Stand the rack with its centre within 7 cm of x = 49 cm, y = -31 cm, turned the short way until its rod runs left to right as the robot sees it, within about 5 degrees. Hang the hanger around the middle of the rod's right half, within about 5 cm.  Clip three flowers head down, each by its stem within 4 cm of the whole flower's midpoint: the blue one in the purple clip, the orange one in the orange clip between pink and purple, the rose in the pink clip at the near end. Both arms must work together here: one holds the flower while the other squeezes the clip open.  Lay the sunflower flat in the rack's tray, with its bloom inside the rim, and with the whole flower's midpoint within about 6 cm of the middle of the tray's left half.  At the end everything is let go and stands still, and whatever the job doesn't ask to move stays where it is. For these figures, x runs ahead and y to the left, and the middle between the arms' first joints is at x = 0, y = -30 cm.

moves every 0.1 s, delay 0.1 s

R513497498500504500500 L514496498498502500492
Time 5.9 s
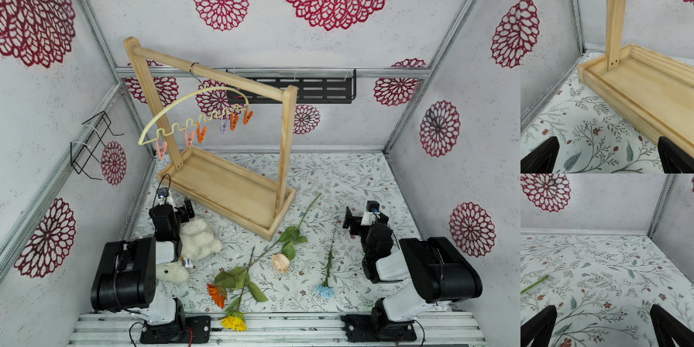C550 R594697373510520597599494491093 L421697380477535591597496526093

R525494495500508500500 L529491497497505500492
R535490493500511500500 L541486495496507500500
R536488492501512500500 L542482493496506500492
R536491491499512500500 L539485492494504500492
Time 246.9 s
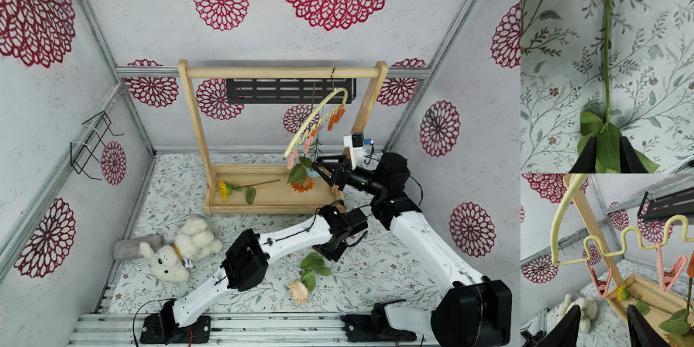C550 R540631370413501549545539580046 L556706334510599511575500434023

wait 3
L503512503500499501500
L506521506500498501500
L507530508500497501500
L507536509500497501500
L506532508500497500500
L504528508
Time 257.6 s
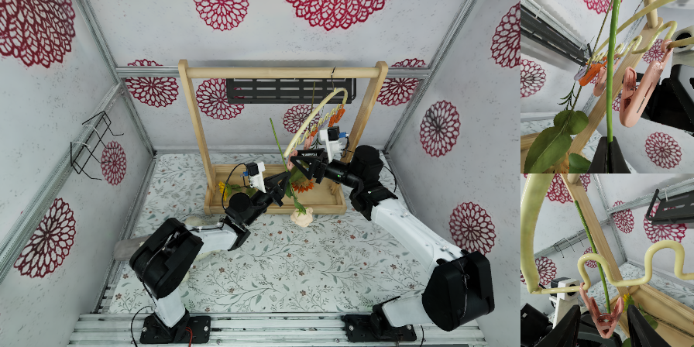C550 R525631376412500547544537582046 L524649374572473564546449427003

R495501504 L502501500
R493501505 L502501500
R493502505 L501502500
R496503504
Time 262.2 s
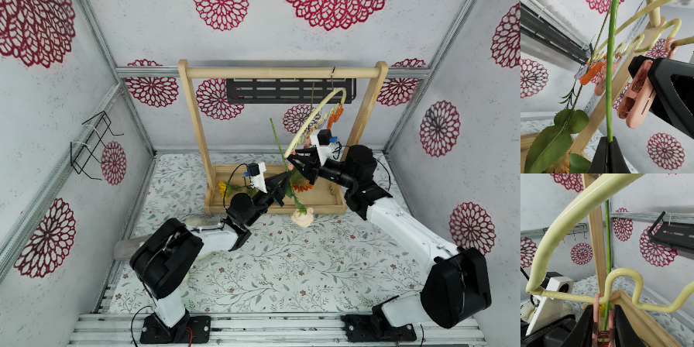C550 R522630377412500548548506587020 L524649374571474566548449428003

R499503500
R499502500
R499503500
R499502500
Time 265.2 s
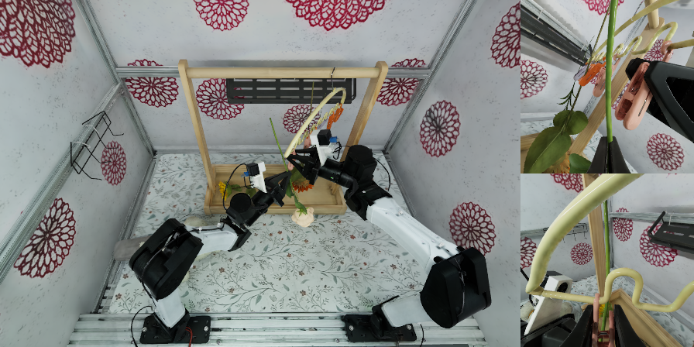C550 R522630377412500548548506587020 L524648373571473565547449428003

L506497498
L507498500
L508496501
L507495500
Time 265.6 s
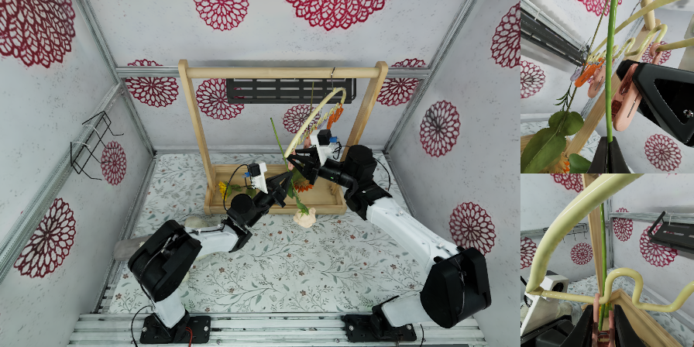C550 R522630377412500548548506587020 L525648372570473566547449428003

L506494501
L504494502
L503493502
L503493502
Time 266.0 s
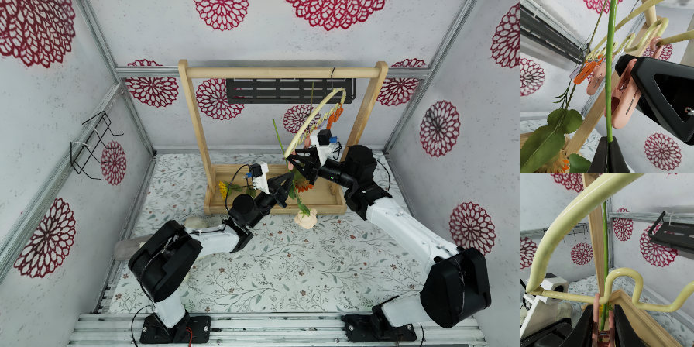C550 R522630377412500548548506587020 L526648372570473566547448429003

L503493502
L503495501
L502498501
hold
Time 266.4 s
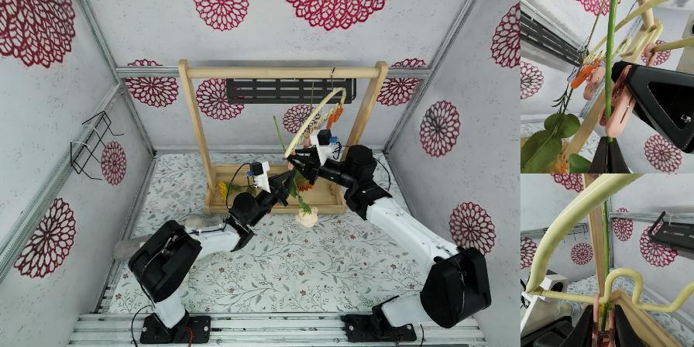C550 R522630377412500548548506587020 L527646372571473565547449428003

hold
hold
hold
hold
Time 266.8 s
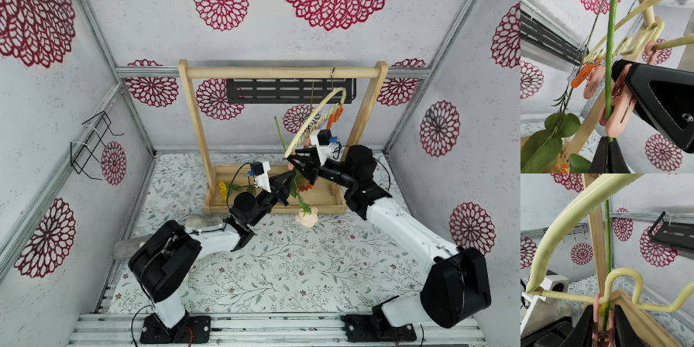C550 R522630377412500548548506587020 L527646372571473565548450428003

R500502501495500502500
R501502501491500504500
R501503502487500506505
R501503503484500508505
R501503503487500506500
R502499502493501504500
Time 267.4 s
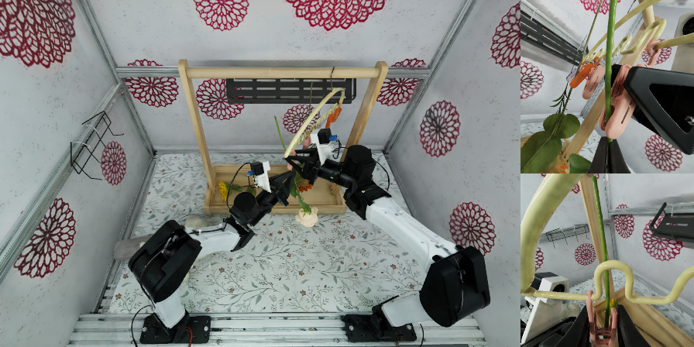C550 R521632377412501547547518587025 L527646372571473565548450428003

R503496502497502503500
R504495502
R504495502
R504495502
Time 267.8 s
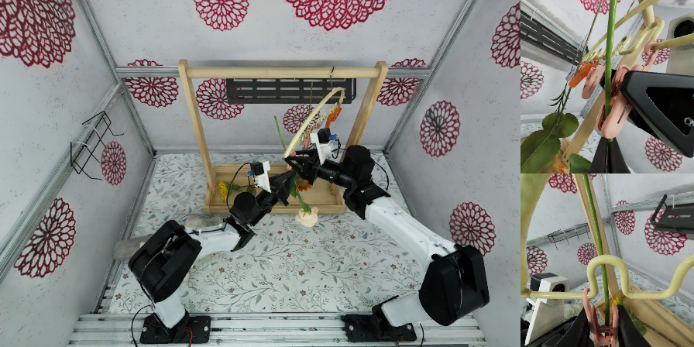C550 R521632377412502547546523586025 L527646372571473565548450428003

R504495502
R504495502
R504495502
R504495502
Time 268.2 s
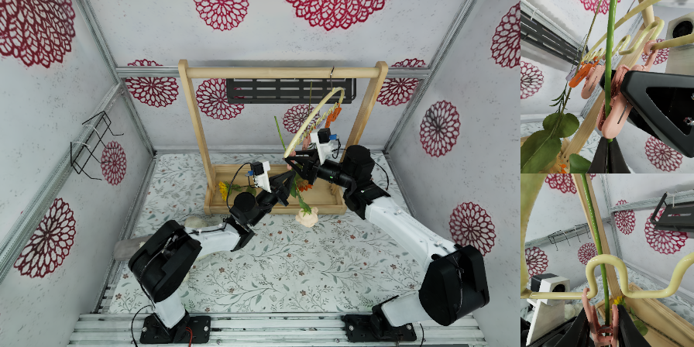C550 R521632377412502547546524586025 L527646372571473565548450428003

R503495502
R503495501
R503495501
R503494501
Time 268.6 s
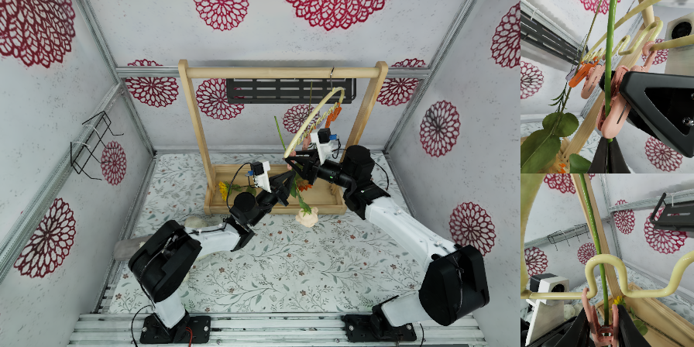C550 R521633377412502547546525585025 L527646372571473565548450428003

R502494500
R502494500
R502494500
R502494500
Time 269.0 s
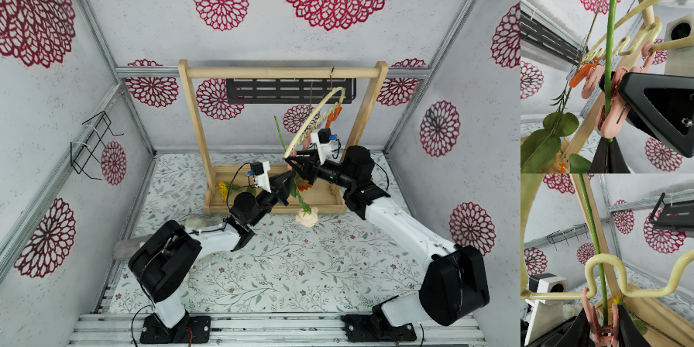C550 R521633377412502548546525585025 L527646372571473565548450428003

R501494500
R500494499
R500494499
R501495500
R501495500
R500495500
R500495500
R501495501498500502500
R501495502494500505500
R501495502490500507505
R500496502487500508505
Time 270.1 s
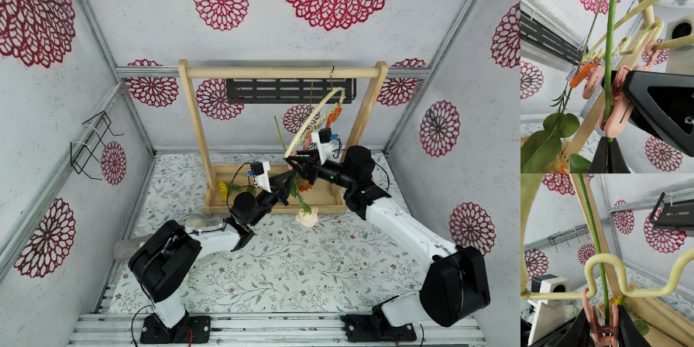C550 R521632377412501548546528584026 L527646372571473565548450428003

R501497503485500509507
R500497503485499509500
R500497502489499507508
R499497502494499504506 L500502500
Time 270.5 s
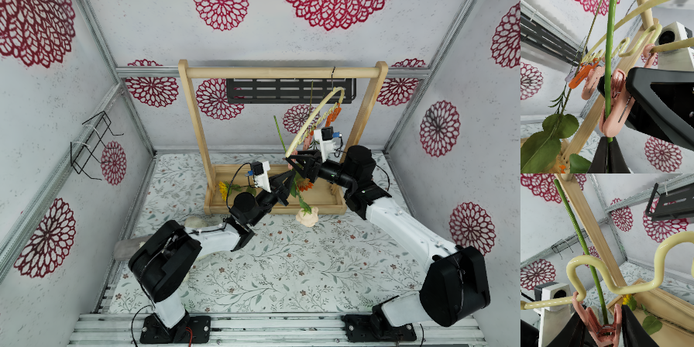C550 R522632377413501548544542579035 L527646372571472565547450428003

R499497502497499502500
R499497502
R499497502
R499497502
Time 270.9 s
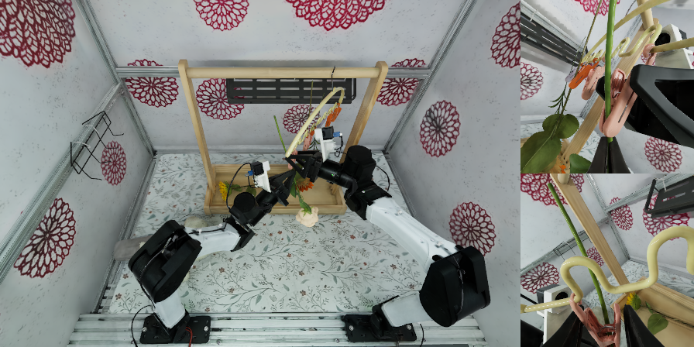C550 R522632377413501548543547577039 L527646372571472565547450428003

R499498503500499501511
R499500502500499500511
R499503502500499500506
R499504503
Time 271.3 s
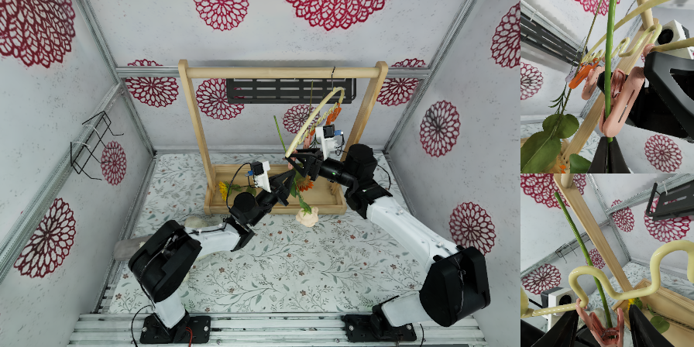C550 R522630377412500548542546578050 L527646372571472565547450428003

R499504503
R499502502
R507500497
R514499492
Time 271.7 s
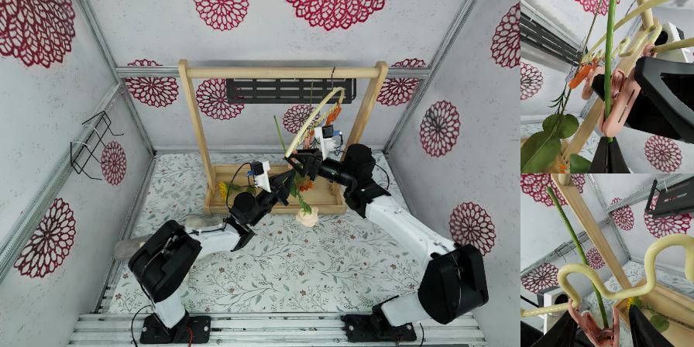C550 R522631378412501547542547578050 L527646372571472565547450428003

R522499487
R524499482
R522499482
R517501483
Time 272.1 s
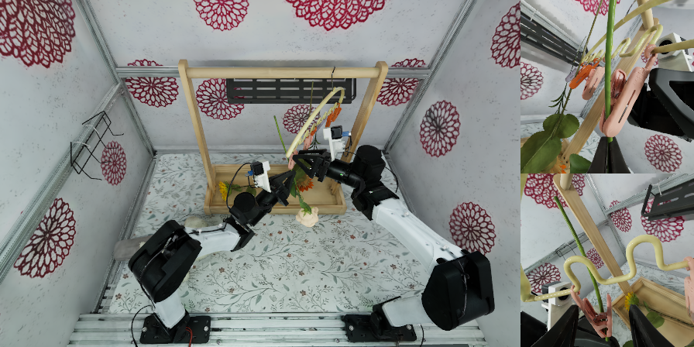C550 R528630377413499548543546578050 L527646372571473565547450428003

R512505485
R510507486
R509506488
R509506488
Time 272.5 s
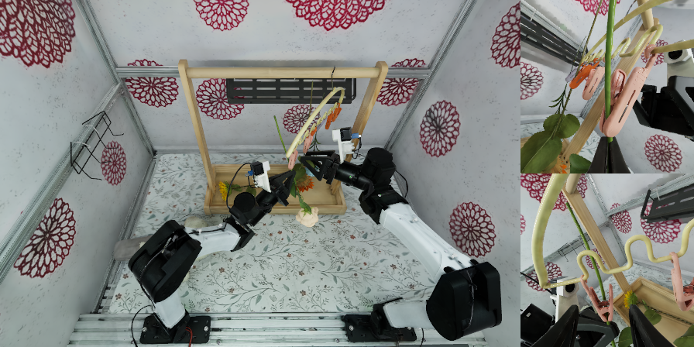C550 R533629374412499548542545578050 L527646372571473565547450428003

R509506488
R509507488497500499500
R507507489497500499500
R504508491497500499500
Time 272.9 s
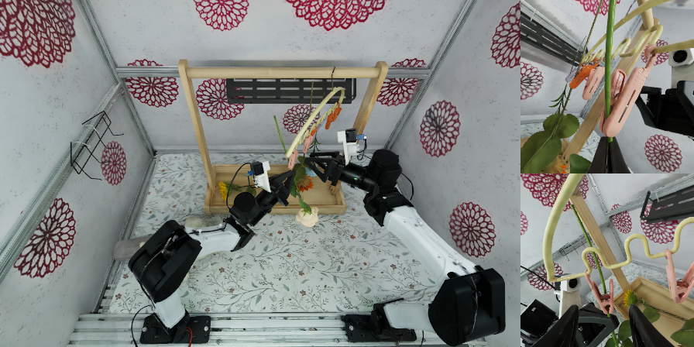C550 R535629372412498548542545579050 L527646372571473565547450428003

R502509493497500499500
R502510494496500499500
R502509495497500499500
R502509495497500499500
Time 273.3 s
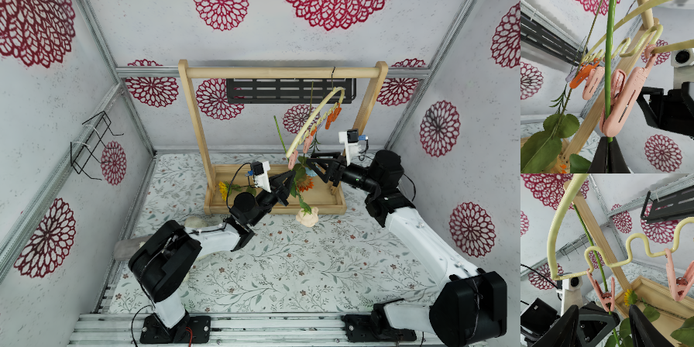C550 R536629372412498548542545579050 L527646372571473565547450428003

R501507495
R500504497
hold
hold
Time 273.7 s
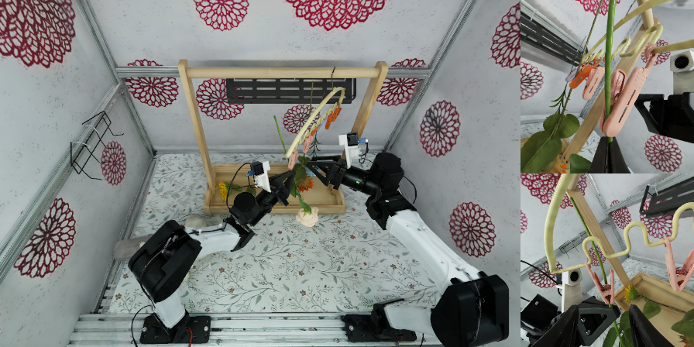C550 R536631370412500548542547577050 L527646372571473565547450428003

hold
L500501500500500501535
L500501500500500501535
L500500500500500501523
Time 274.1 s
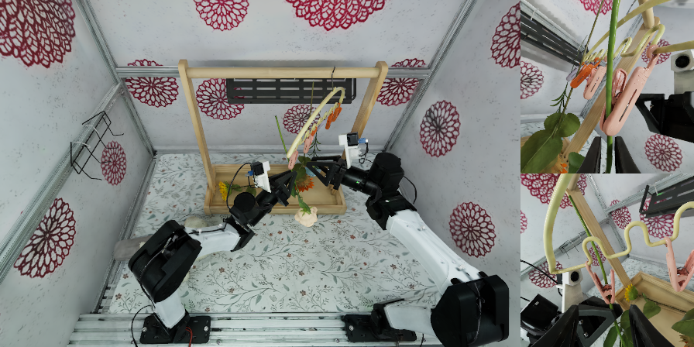C550 R536631370412500548542547577050 L527647372571474566548450428026

L499496500
L499495500
L499495500
R510499495 L491499493
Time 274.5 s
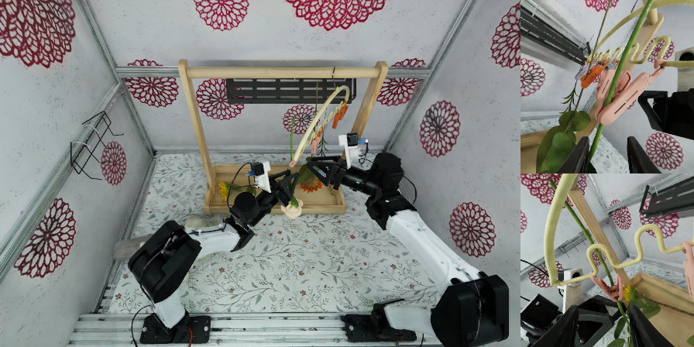C550 R536631370412500548542547577050 L527647372571475566548449429037

R520499489 L482503487
R526499485 L472504481
R524498484 L470500480503501498500
R518499486 L471496483504501497500
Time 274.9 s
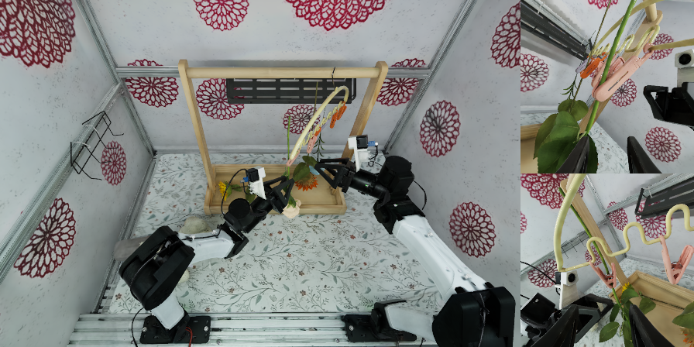C550 R543631368413500550544546577050 L522650367571477566549449429037

R509502492499497500500 L476495486504501497500
R503503496498497500500 L483496487503502498500
R499503498 L487496488502502498500
R499503499 L489496490
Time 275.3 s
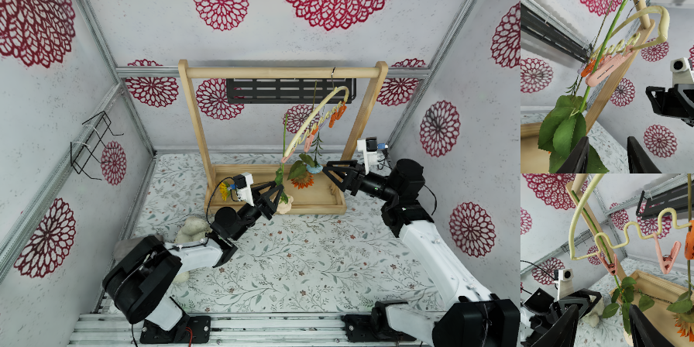C550 R546630365413499548543546578050 L515650363571475566549450428037

R500502500 L490497493
R500502501 L491499495
R500502501 L491500495
L491500495
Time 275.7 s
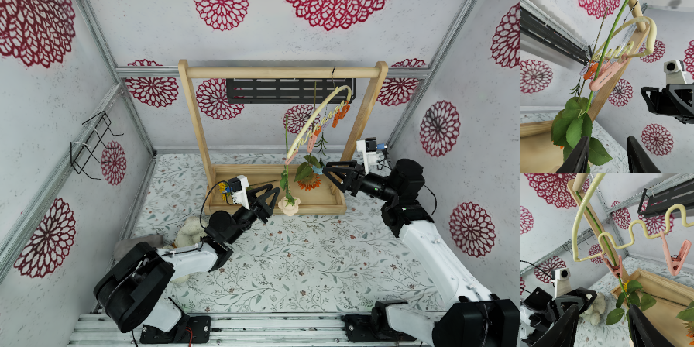C550 R546630365412500547542546578050 L512649360571474565548450428037

L491499495
L494498497
L496499499
L498499500
